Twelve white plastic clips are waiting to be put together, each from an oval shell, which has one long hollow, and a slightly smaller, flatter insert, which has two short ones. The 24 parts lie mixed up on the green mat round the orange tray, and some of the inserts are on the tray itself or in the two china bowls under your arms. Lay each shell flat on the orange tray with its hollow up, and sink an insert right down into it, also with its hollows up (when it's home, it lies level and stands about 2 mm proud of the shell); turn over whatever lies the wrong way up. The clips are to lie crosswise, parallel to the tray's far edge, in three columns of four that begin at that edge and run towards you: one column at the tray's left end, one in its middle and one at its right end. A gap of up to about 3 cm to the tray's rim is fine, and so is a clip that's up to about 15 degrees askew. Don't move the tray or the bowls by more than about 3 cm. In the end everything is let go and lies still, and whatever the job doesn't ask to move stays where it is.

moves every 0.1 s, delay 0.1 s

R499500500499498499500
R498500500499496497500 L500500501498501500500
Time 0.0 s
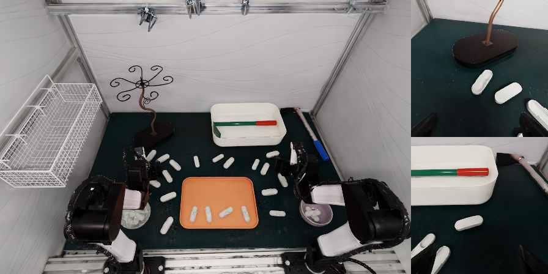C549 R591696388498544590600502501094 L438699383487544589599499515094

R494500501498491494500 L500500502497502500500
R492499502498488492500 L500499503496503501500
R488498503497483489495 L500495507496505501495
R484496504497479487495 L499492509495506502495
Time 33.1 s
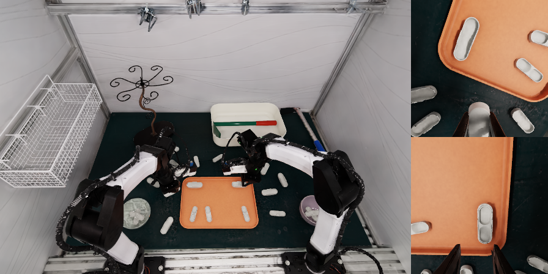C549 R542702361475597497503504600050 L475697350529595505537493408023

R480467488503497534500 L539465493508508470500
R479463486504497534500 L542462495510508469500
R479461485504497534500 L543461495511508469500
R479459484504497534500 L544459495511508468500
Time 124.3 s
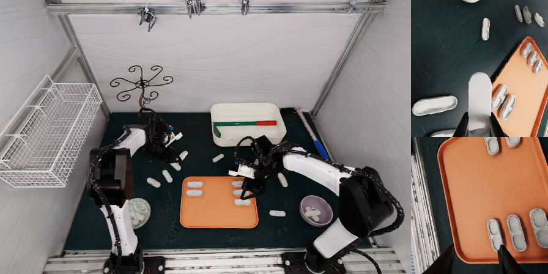C549 R538692343447582481525537590051 L477693380570571509558452434023

R490473498495508520500 L525470488506498483500
R489471498495508521500 L527470486506497483500
R491473498495508519500 L524473487506498484500
R491471498495508520500 L526471486506498483500
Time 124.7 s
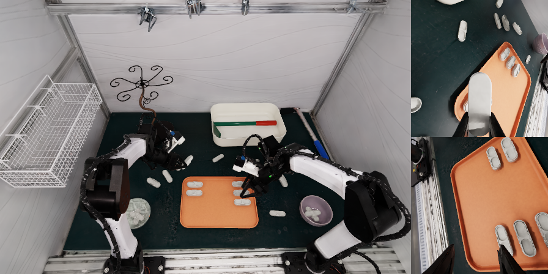C549 R537687342434572482528546584051 L483688371578562509553442438023

R490470499495509521500 L527470487506497482500
R491472499495508519500 L524473488505498484500
R491471499495508520500 L525470487506498483500
R491469500495508521500 L526468488506497482500
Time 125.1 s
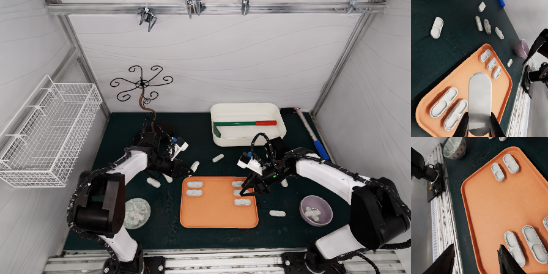C549 R535683342422561484528556578051 L490684362585552510547434441023

R493471500496507520500 L523471488506498483500
R492469501496508521500 L525468487506498482500
R492467501496508522500 L526465488507497481500
R493469501497507520500 L524468488507497483500
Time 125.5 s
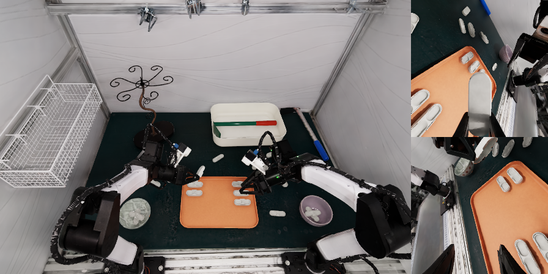C549 R534679341413547488526566570051 L497682353591541511540426446023

R493466502497508521500 L525464487507497482500
R493465504497509523500 L526461488507496480500
R494469503498507519500 L521465493507497483500
R494466505498507521500 L520464495507496481500
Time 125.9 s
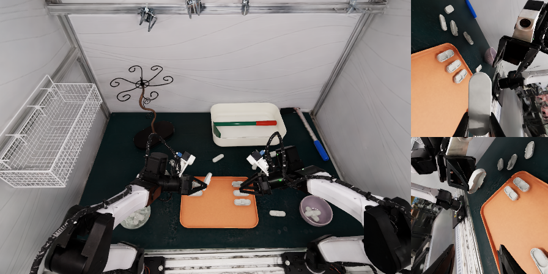C549 R533676340406533494523576561051 L504678342595529509530418451023

R494464507499508522500 L518462498508494480500
R496469504501506519500 L514467500509494483500
R497466504501507520500 L513464500509494481500
R496462505502509523500 L512460504510492478500
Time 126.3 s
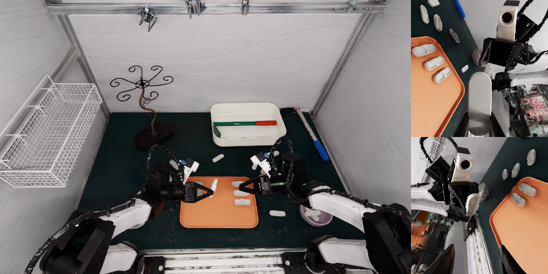C549 R532674341402518501516584552051 L509676338598518511521413455023

R496466503501510523500 L511465504509492478500
R495468505501510522500 L511468504507493478500
R491465507504509520500 L511465510509493480500
R490465506507508517500 L510464512511493482500
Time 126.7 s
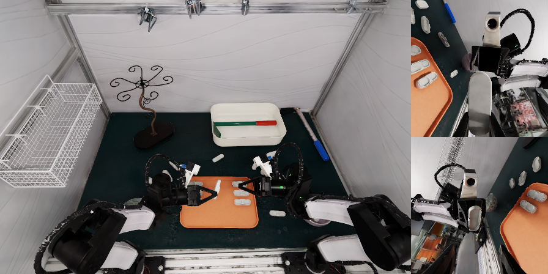C549 R531673341400504508507590542051 L512676336599506514511409460023

R492467505509507514500 L508465512512494485500
R493472504509506510500 L507469511512495488500
R494478504507505507500 L507472510511495491500
R493482504506504505500 L509474510511496492500
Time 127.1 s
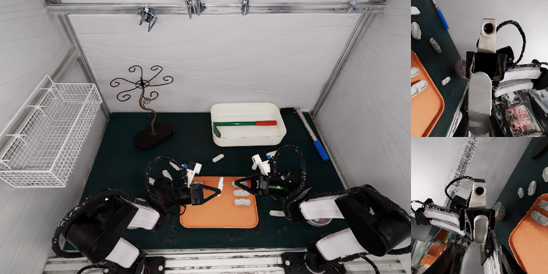C549 R528668341401496512502590544051 L514673336599500516506409459023

R494484504506503504500 L508475511511496493500
R495484505506503504500 L507476512511496493500
R495484506506503504500 L506477512510496493500
R495484506506502504500 L505478511510496493500
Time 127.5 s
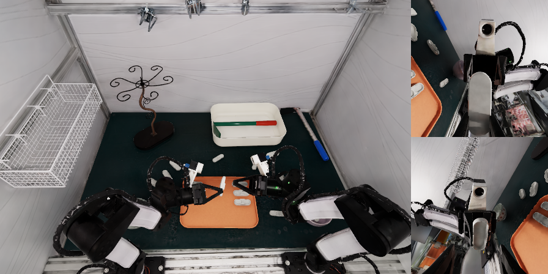C549 R527668341401496513502590544051 L516672337599499516506409459023

R496484505507502504500 L504478510510496493500
R498484504507502504500 L503477510511496493500
R498483503507502504500 L502477510511497493500
R498483503507502504500 L502477510510497493500
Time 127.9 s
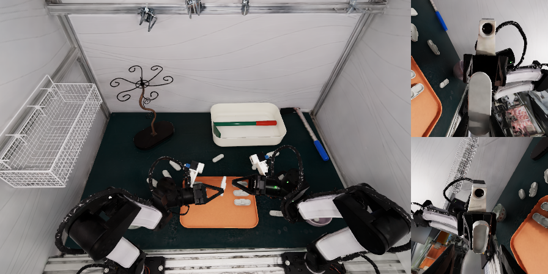C549 R526668342401496513502590543051 L517672337599499517506409459023

R498483503507502504500 L502477509510497493500
R499484503507502504500 L502479507510497494500
R500487502505501503500 L500484505508498495500
R500491500503501502500 L500489503506499497500
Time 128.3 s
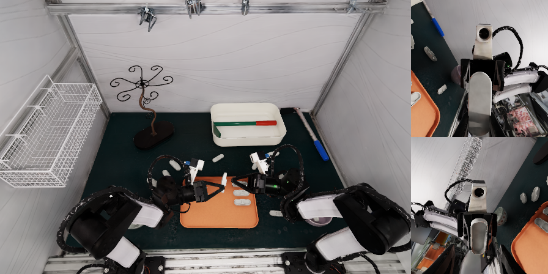C549 R526665343401493514500588548051 L517668339598493519503412453023

R500495499 L500493501504499498500
R500497499 L500496500
hold
hold
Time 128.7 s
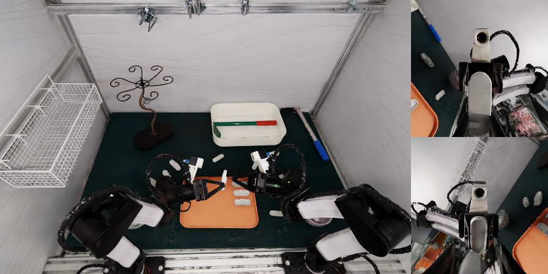C549 R526664343401491514499587549051 L517667340598491519502413451023

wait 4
R501502500
R500502500
R500502500
R500502500
R500502500
R500502500
hold
hold
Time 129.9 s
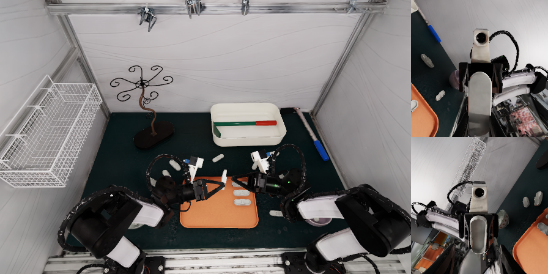C549 R526664343401491514500587549051 L517667340598491519502413451023

R499501500
R497501500
R494500501
R492499502
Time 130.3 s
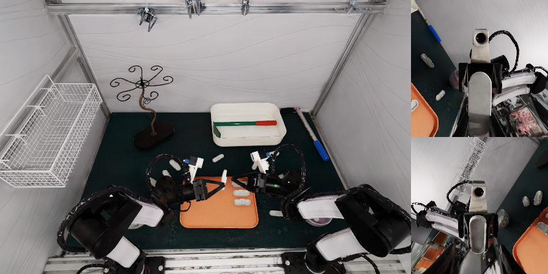C549 R525664342401492514499588548051 L517667340598492519502413451023

R490498504501500500500
R489499505
R489501506
R489502506
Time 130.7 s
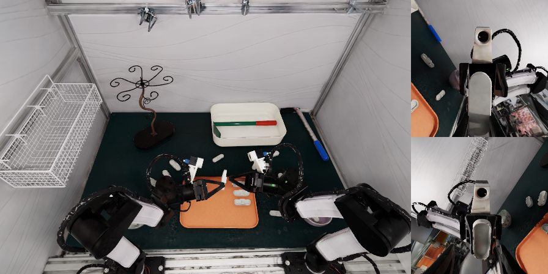C549 R522663342401491512498587549051 L517667340598492519502413451023

R492502506
R492502505
R492502505
R493502505
